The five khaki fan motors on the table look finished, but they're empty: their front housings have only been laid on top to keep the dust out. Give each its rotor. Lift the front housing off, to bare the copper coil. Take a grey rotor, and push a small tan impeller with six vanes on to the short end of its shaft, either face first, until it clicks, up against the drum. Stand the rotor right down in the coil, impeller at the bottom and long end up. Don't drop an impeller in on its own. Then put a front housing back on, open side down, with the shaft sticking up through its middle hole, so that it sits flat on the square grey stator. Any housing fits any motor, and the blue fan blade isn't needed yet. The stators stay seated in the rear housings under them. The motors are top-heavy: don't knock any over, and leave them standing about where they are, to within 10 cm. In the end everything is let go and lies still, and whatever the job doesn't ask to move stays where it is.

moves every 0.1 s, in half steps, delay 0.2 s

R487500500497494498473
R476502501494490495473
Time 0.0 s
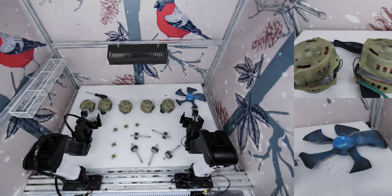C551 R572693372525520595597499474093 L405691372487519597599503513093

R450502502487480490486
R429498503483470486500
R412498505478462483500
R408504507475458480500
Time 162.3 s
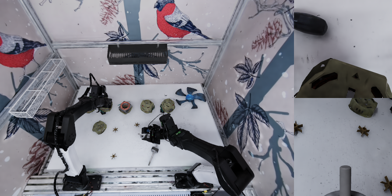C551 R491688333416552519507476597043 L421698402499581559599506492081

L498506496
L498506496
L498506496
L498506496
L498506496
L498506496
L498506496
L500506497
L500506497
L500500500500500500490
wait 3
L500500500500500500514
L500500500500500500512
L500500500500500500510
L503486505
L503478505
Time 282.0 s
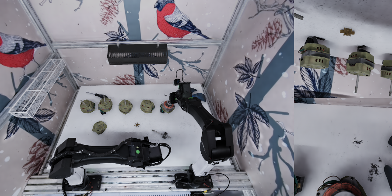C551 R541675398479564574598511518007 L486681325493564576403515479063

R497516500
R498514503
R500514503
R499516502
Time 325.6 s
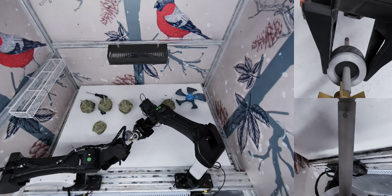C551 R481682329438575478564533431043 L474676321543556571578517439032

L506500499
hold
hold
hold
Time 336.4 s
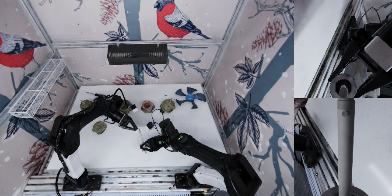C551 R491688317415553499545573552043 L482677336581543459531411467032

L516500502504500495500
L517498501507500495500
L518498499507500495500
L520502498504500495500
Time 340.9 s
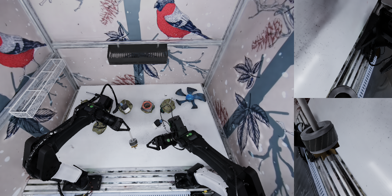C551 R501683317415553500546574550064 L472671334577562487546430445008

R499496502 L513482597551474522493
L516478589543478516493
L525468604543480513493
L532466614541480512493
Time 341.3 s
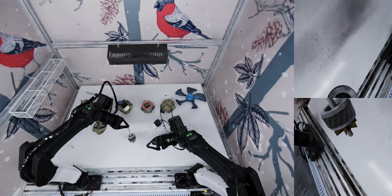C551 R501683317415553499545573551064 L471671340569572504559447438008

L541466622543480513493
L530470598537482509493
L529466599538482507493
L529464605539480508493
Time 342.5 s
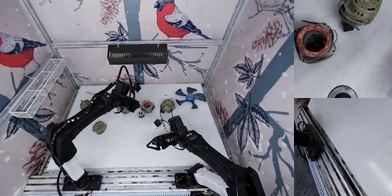C551 R501683317415553499545573551064 L486666372554575538573481435008

L523462587533484503493
L519462579533486503493
L517462575532488502493
L519462573532488502493
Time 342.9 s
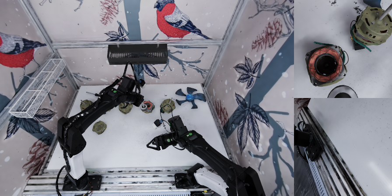C551 R501683317415553499545573551064 L491665382550574545576487437008

L515468568529490502493
L511474560527490501493
L511474554527490501493
L509476550526490500493
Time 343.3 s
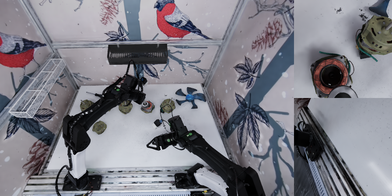C551 R501683317415553499545573551064 L493665386548573549577491437008

L509478550527492498493
L508474547525492497493
L506476548525492497493
L505482545524492499493
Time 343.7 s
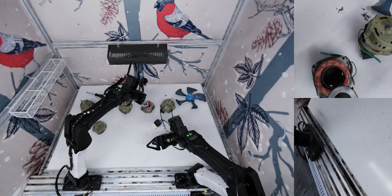C551 R501683317415553499545573551064 L494667387547573549578492438008

L504482544524492499493
L502482542523492500493
L502480542521492499493
L503478541521492499493
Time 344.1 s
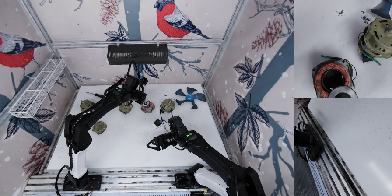C551 R501682317415553499545573551064 L494667388547572550578492438008

L503478541521492499493
L503478538521492499493
L502478532517494498493
L504480524514496496493
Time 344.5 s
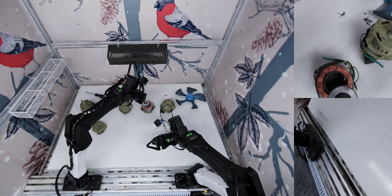C551 R501682317415553499545573551064 L494667389547571552578494438008

L504484514510498497493
L502488507505498497493
L500494503
hold
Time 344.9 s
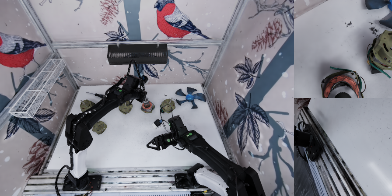C551 R501682317415553499545573551064 L495665393546567558580498440008

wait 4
L501504498
L500510500
L502516501
L500522503
L502522501
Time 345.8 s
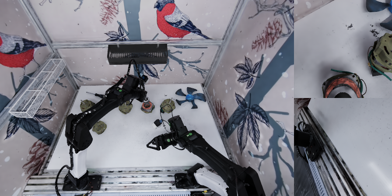C551 R501682317415553499545573551064 L495664393546566559580498440008

L502526501
L502526501
L502526501
L500530500
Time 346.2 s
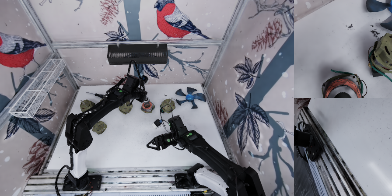C551 R501682317415553499545573551064 L495666394546566559580498440008

L502530501
L502528501
L502528501
L502528501
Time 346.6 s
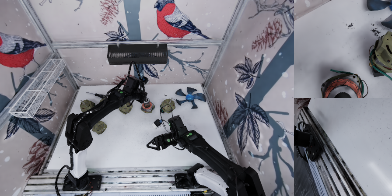C551 R501682317415553499545573551064 L495668394546566559580498440008

L502528501
L502532501
L502532501
L502530501
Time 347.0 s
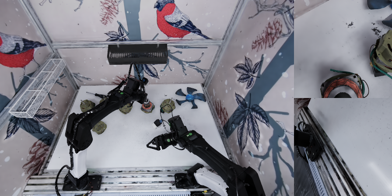C551 R501682317415553499545573551064 L495670394546566559580498440008

L502530501
L502530501
L500528500
L500524500
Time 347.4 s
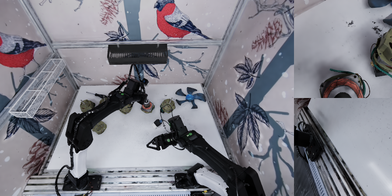C551 R501682317415553499545573551064 L496672394546566559580498440008

L500520500
L500518500
L500518500
L500518497
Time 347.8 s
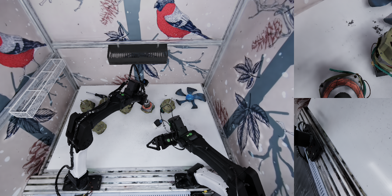C551 R501682317415553499545573551064 L496673394546566559580498440008

L500518497
L498514499
L500506500
hold
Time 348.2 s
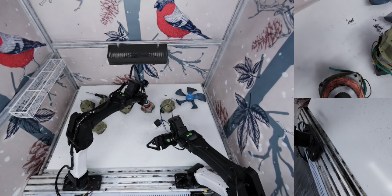C551 R501682317415553499545573551064 L496675394546567559580498440008

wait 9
L500502500
L500506500
L502512501
L502516501
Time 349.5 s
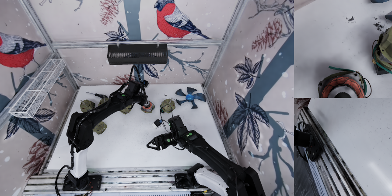C551 R501682317415553499545573551064 L496675394546567559580498440008

L502516501
L503518502
L503522502
L503522502
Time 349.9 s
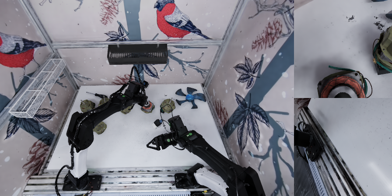C551 R501682317415553499545573551064 L496677394546567559580498440008

L503524502
L505526504
L505526504
L503524502
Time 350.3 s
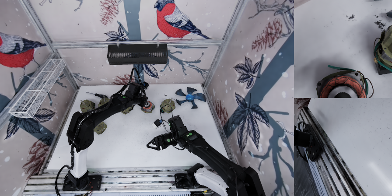C551 R501682317415553499545573551064 L496679395546567559580498440008

L503524502
L503518502
L503514502
L503510500
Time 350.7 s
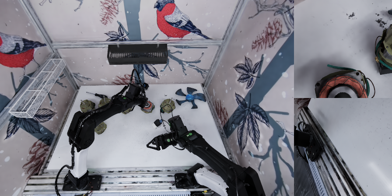C551 R501682317415553499545573551064 L496681395546567559580498440008

L503510500
L502510501
L503508500
L501506498
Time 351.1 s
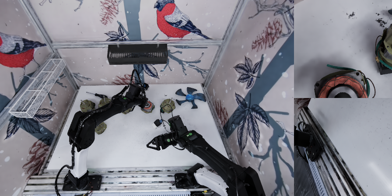C551 R501682317415553499545573551064 L496682395546567559580498440008

hold
hold
hold
hold
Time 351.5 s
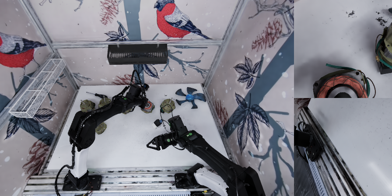C551 R501682317415553499545573551064 L496683395546567558580498440008

R511498509502504494500 L500500500500500500525
R522498515503508490500 L500500500500500500525
R546496532508518481500 L498502499499500502519
R568500543511524470500 L495510493495500506500
R558508530508520473500 L492514491493500505500
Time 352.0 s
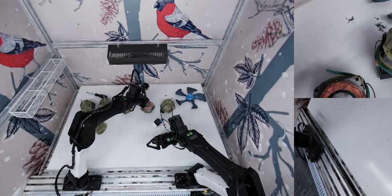C551 R502681318416554502547572551064 L497681396547564560580498440031

R562512528506520469500 L490506487493500505500
R570518530506522464500 L488498486493500505500
R563514527505520468500 L488494486496500505500
R570510535508522468500 L484472482
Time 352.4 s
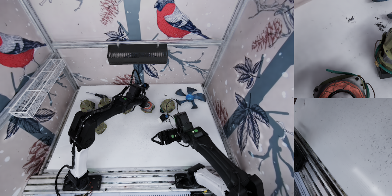C551 R510679325423562515560563549064 L497682396547565560580498440031

R577512535507524465500 L479450475
R566512529505522468500 L477446477
R569508532506522467500 L465444467500498500540
R577510535506524464500 L453456460499496502540
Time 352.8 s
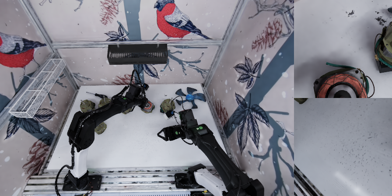C551 R519678332435570528574552543064 L496681394546567558580498440031

R566512529504520470500 L453474463498496503540
R565512531504522470500 L445494454495494503523
R563516530502520468500 L436510449495492503512
R568512533505522468500 L428518446495490503500
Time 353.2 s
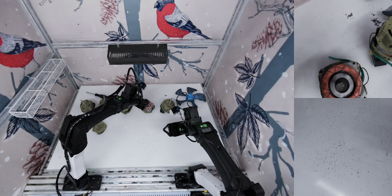C551 R528677338448576539584539537064 L492674388546566559580498440085

R571508536505524468500 L425510453499490502500
R571508536505524468500 L425502459503488500500
R571506539506524467500 L424504458504488498500
R556508526503518474500 L447498473504490498500
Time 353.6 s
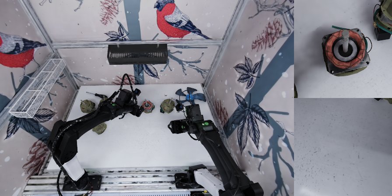C551 R536676343462580547592527528064 L482679378542571556581498442091

R555506528504518475500 L445502477504490498500
R558502533507520475500 L440506476503490500500
R565500541510522472500 L420518462500488500500
R551500532507518478500 L439506474502490501500
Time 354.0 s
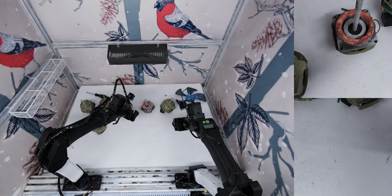C551 R544676347476582552597515520064 L473681372540571558583498445091

R543500526505514481500 L442506477503492500500
R538498523505512484500 L439510474503492500500
R538498523505512484500 L422522464499490502500
R531500519504510485500 L441514474500494500500
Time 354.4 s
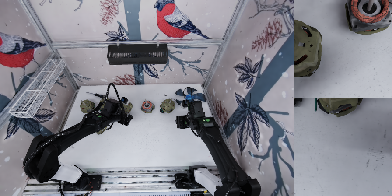C551 R549676350487582556599507513064 L463684367537571559586498449091

R523502516501506488500 L443510478502496501500
R517502511501504493500 L437516476500498503500
R514504508501504493500 L422524469498496503500
R512504507501504496500 L445516477
